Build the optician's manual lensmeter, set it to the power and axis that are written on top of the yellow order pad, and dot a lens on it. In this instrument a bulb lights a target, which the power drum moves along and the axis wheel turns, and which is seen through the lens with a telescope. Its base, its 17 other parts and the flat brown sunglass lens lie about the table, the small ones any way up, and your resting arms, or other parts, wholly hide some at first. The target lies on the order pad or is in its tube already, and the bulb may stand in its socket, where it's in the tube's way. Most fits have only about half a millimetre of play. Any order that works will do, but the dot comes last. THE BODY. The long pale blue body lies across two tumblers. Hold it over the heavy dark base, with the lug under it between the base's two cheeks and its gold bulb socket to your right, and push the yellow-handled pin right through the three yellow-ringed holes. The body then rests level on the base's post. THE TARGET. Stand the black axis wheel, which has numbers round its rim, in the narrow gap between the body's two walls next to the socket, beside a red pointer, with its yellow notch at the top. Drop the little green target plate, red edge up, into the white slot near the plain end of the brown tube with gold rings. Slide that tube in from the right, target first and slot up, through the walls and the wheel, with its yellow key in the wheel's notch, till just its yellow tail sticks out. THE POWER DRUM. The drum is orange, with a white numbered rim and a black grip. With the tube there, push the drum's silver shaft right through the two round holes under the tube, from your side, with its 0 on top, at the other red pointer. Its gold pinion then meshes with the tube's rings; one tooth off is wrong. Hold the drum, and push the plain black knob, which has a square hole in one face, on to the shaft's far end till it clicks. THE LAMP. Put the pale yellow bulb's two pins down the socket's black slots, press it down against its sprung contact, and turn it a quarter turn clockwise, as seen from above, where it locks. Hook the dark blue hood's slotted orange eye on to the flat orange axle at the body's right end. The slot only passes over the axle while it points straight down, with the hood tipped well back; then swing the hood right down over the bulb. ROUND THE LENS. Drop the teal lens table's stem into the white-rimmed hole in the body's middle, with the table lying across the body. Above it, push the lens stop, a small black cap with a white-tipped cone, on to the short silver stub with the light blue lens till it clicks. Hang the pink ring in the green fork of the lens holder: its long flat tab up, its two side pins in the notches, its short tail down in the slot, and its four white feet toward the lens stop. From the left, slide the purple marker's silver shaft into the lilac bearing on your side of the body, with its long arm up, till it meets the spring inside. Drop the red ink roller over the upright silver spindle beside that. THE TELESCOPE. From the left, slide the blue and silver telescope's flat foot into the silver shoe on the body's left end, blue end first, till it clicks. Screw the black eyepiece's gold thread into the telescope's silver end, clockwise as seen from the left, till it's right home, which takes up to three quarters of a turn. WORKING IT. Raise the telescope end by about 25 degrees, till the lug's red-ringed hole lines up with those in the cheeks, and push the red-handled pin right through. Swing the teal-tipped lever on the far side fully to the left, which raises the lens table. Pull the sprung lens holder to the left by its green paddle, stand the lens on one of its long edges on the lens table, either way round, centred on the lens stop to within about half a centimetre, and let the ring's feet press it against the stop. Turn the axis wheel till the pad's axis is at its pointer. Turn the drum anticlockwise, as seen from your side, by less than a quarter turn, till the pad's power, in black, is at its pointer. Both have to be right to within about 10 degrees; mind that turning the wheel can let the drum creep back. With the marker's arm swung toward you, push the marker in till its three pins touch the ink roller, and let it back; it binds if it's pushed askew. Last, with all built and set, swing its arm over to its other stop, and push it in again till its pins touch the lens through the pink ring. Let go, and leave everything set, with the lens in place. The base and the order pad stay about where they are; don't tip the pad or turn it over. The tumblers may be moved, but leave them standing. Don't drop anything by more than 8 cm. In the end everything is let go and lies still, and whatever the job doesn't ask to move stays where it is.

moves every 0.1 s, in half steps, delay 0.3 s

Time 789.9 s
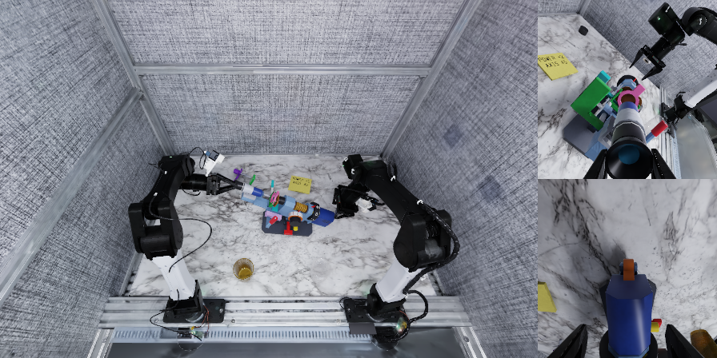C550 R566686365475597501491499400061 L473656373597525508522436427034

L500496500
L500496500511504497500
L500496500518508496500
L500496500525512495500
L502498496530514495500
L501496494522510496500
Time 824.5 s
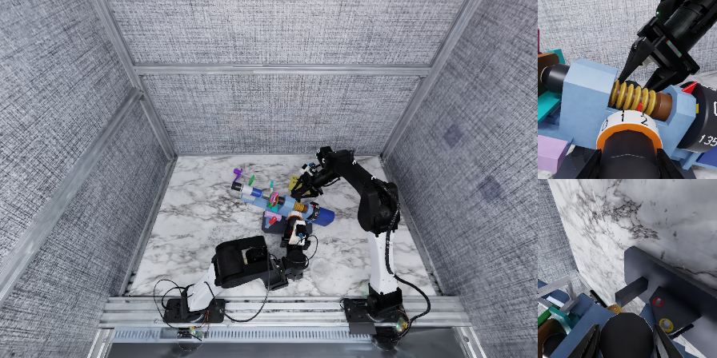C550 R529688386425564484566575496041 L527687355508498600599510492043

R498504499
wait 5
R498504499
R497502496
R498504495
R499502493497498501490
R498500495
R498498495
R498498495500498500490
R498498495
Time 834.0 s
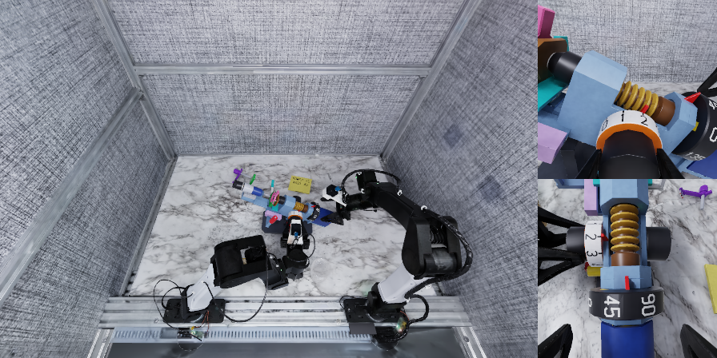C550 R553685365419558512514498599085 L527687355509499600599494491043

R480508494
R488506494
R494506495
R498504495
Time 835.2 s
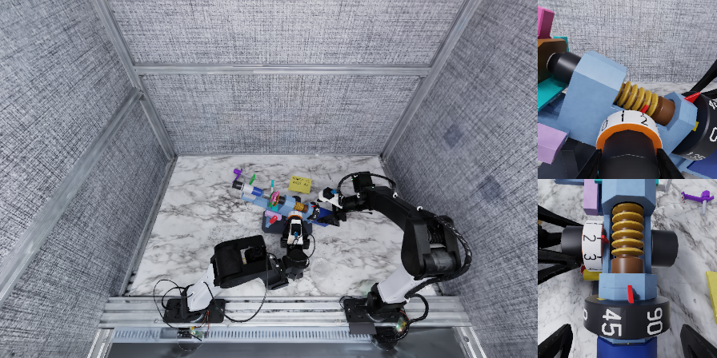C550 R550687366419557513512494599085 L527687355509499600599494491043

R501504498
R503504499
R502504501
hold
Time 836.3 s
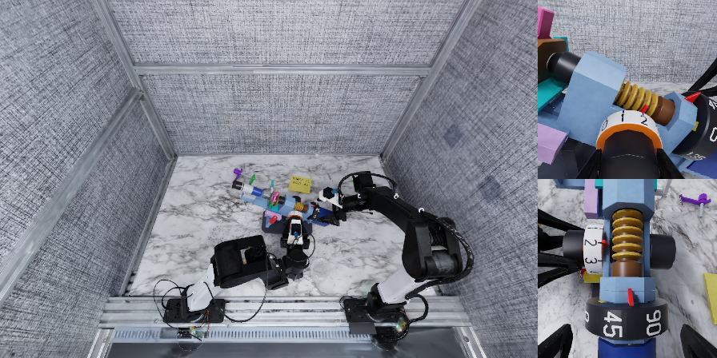C550 R549686365419556514512493599085 L527687355509499600599494491043

R488520510495502497500
R488522510494502499500
R487522511494502499500
R490518511
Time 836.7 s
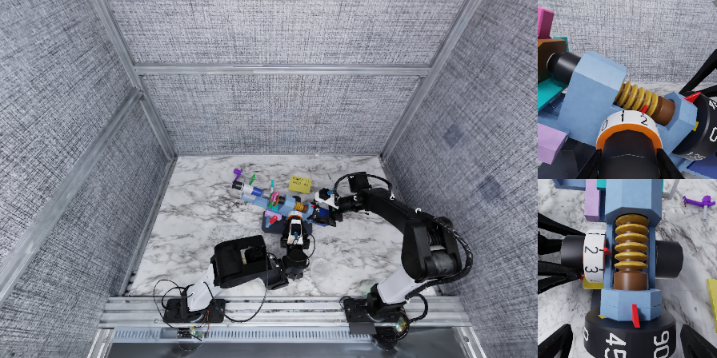C550 R546687365419557514511492599085 L527687355509499600599494491043

R494516508
R498514508
R499514506
R500514504
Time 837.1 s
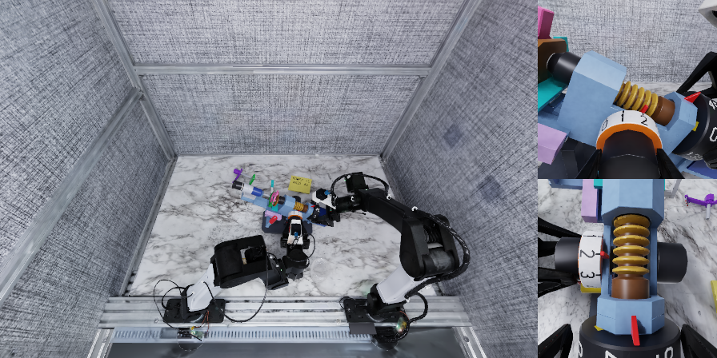C550 R544688366419557513511493599085 L527687355509499600599494491043

R501514503
R501512503
R501508503
hold
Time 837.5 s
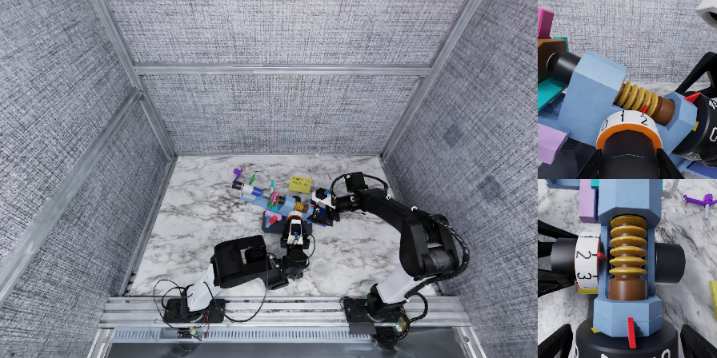C550 R544689366419557513511493599085 L527687355509499600599494491043

hold
hold
hold
R500500500500500500474
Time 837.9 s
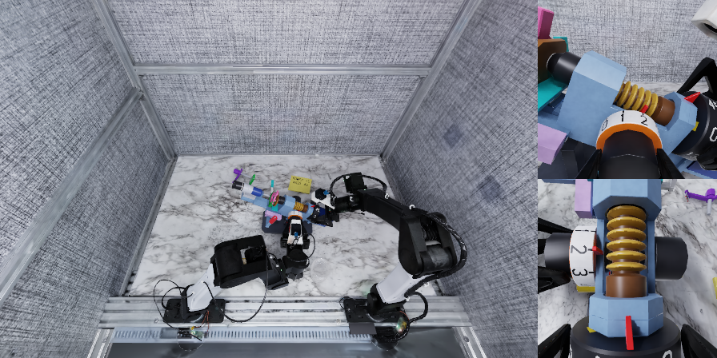C550 R544690367419558513512495599085 L527687355509499600599494491043

R500498500500500500474
R500498500500500500486
R500498500500500500487
R500498500500500500487
hold
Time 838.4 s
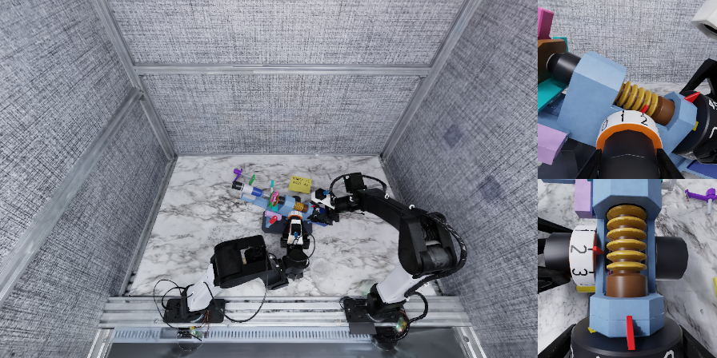C550 R544690366419558513512495599074 L527687355509499600599494491043

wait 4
R501500494491498500490
R504500488481496501490
R504500488477494501490
R502500488476490503490
R500500487478488504490
R501500485477490506490
R501500485477490506490
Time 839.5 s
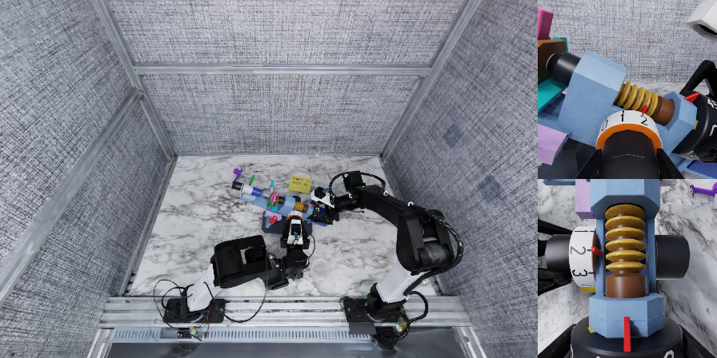C550 R544690366420559508511501599073 L527687355508499600599494491043

R501498485477490506490
R501498485475490505490
R501498485475490505490
R501498485475490505490
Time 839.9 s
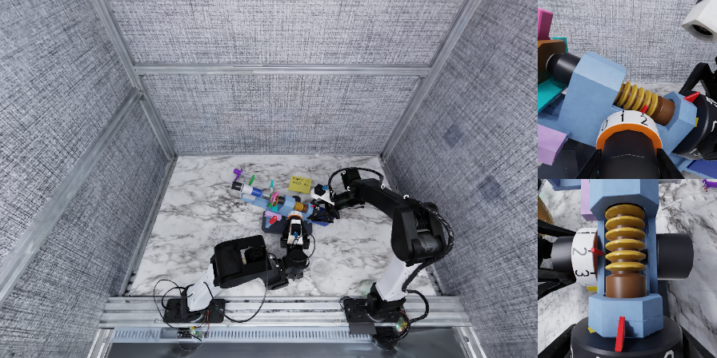C550 R544690366419559499506510599073 L527687355508499600599494492043

R501496485475490505490
R500498491479490505490
R500498496486490506490
R501498498490492506490
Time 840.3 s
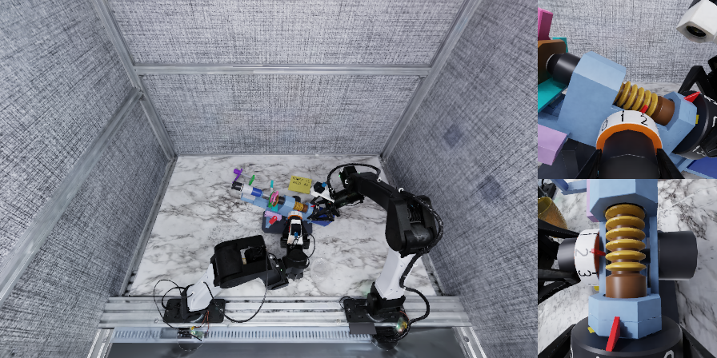C550 R544690366419558490502520598073 L527687355508499600599494492043

R501498498495496506490
R501498498497498505490
hold
hold
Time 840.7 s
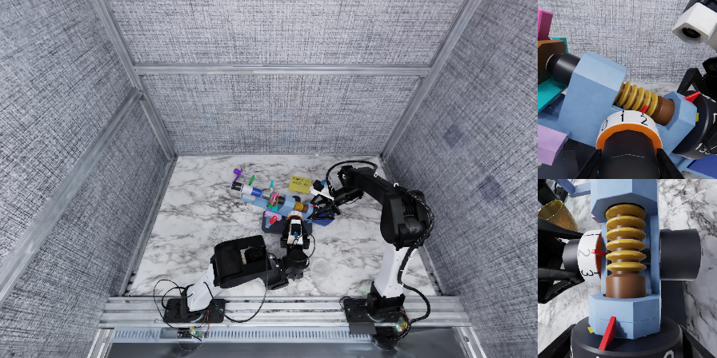C550 R544690366419556483498526596073 L527687355508499600599494492043

R500500500499498506516 L500502500500500500515
R500500500498498504516 L500502500500500500515
R500498500498500504512 L500500500500500500513
R499490497
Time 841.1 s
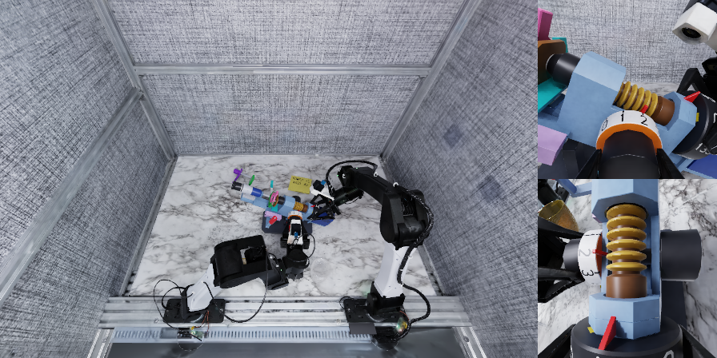C550 R544690366419556482497526597075 L527687355508499600599494491044

R499488497 L497504501
R499490497 L497504501
R499490497 L497504501
R498492499 L498504499
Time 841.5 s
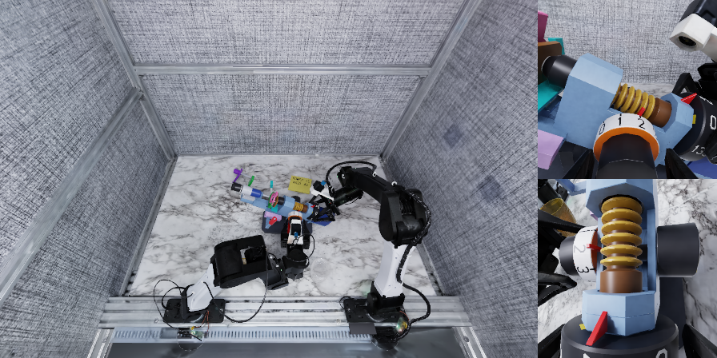C550 R544691367419555482496526596088 L528687355509498600599493490057

R498494499 L497504501
R500494500 L497504501
R500494500 L497504501
R500494500
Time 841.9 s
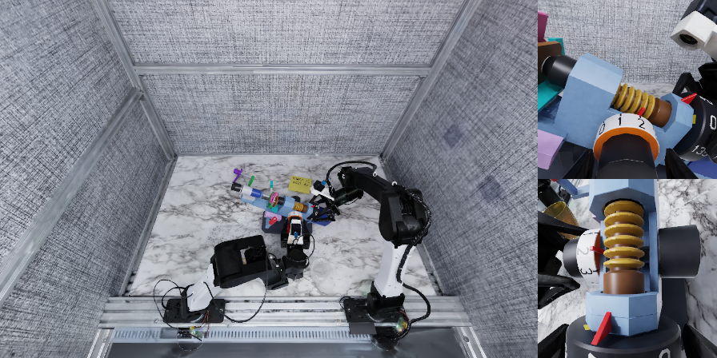C550 R544691366418554481496527596088 L528687355509498600599493490057

R500494500
R500494500
R500496500
hold
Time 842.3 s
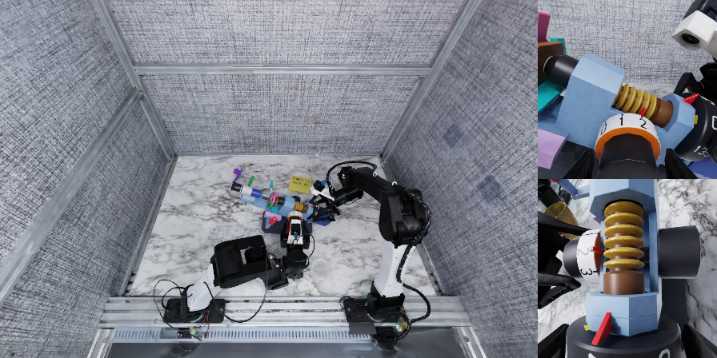C550 R544690366418554481496527596088 L527687355509498600599493491057

hold
hold
hold
R508494502 L498490478
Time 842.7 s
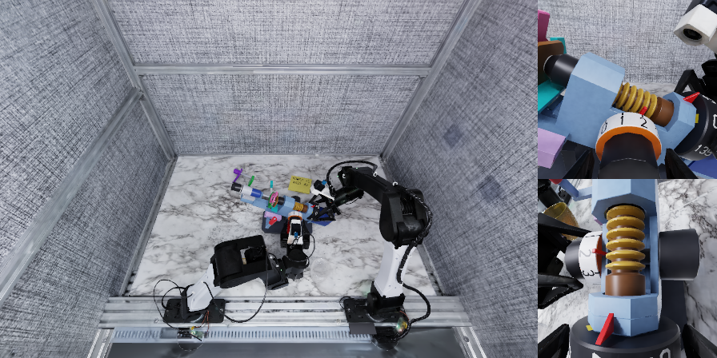C550 R544690366418554482496527596088 L527687355509499600599494491057

R516490504 L495478457
R522486505 L489452447501500503500
R521488502 L484432444
R517496498 L477438461501498507500
R513500496 L472440488500496513500
R513502496 L471446508498498521500
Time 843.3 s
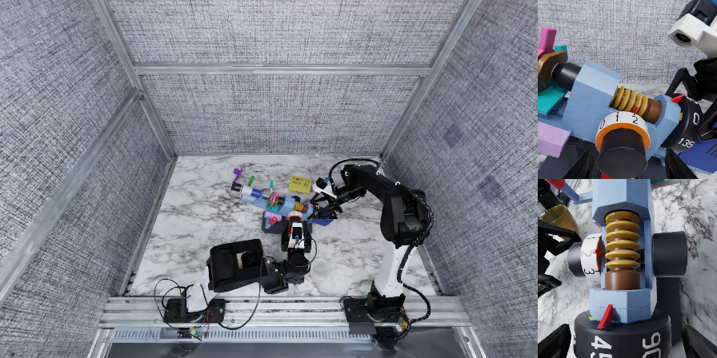C550 R546687368418554483498526597088 L528682350510498599599493490057

R514502498 L472440519497498523500
R513506498 L480462517496500521500
R523502499 L485462519496502521500
R536496501 L493456519495504522500
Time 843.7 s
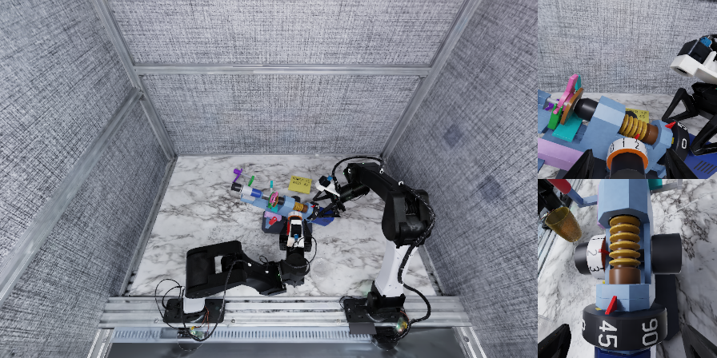C550 R548685368417554484497525597088 L525669347509497600599493491057

R541494503495498497500 L494448520497504519500
R530508500493496496500 L487432525495504518500
R514524490489494494500 L484434530495506522500
R505534487488494494500 L480434535493506526500
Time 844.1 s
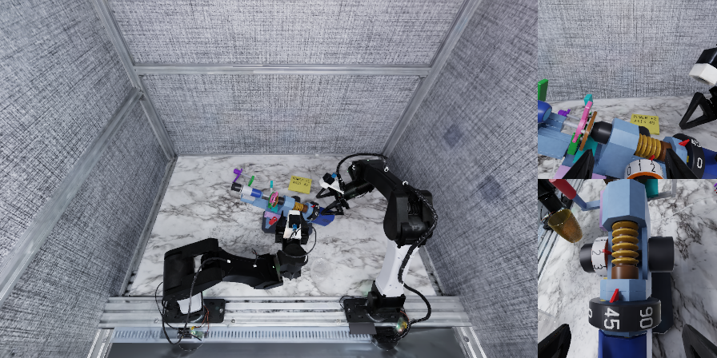C550 R551681369417553486498523597088 L521661350507499600600500493057

R503534490489494494500 L487456525493506521500
R504534493489496494500 L484466530492508525500
R504534493489496494500 L477474540488508532500
R504530493492496494500 L463466553485508533500
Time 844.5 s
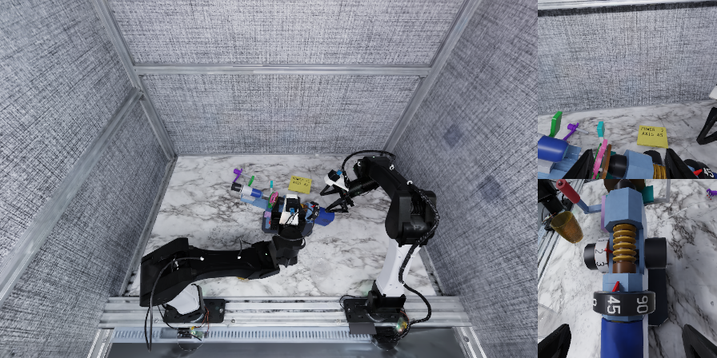C550 R554679370416553486498522597088 L517648354507500600600505493057

R504520493494496495500 L473468538488506523500
R503510495 L471482539487508525500
R502506496 L467500546482510529500
L455504560478510534500
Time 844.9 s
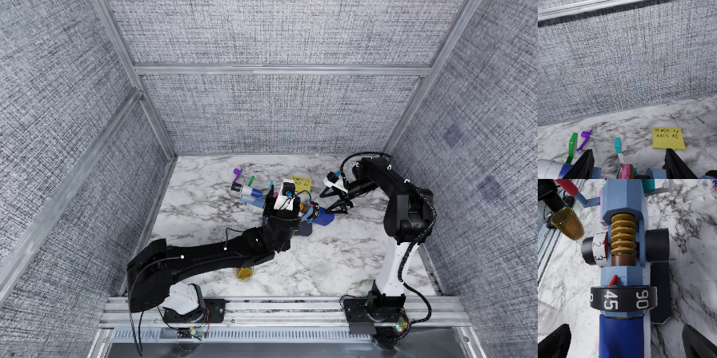C550 R554682369417554484497525597088 L511641361506506600598516493057

L465496545483508523500
L468498540483510520500
L466508543480512521500
L455512556475510523500
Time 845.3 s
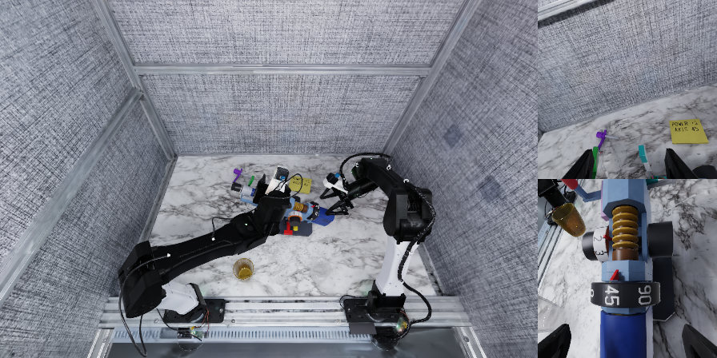C550 R555683369418554482497527596088 L504640370506515599595529490057

L466506543481508515500
L473512542479510514500
L472524549475512514500
L461528561469510516500
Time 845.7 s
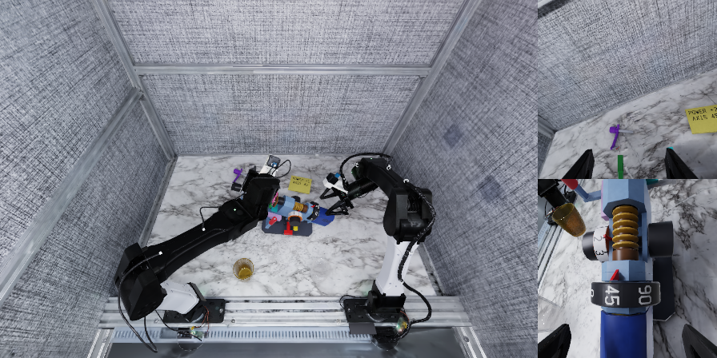C550 R555683369418554482497527596088 L496640378504525597592537486057

L471522548475508509500
L477528544474510507500
L475536548470510505500
L466538561466508505500
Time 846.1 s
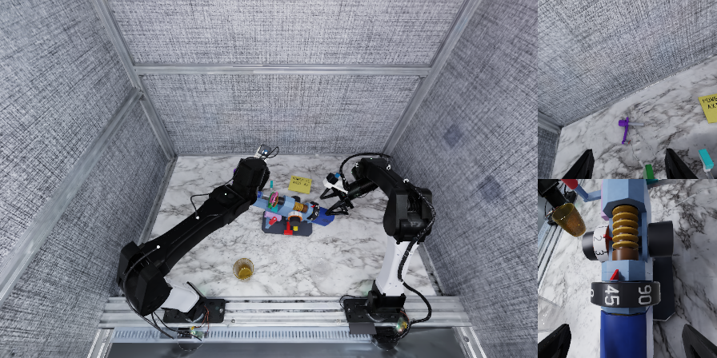C550 R555683369418554482497527596088 L488641386503537593589541481057

L471532548474506502500
L479542541475508500500
L479552541473510500500
L473556556471508499500
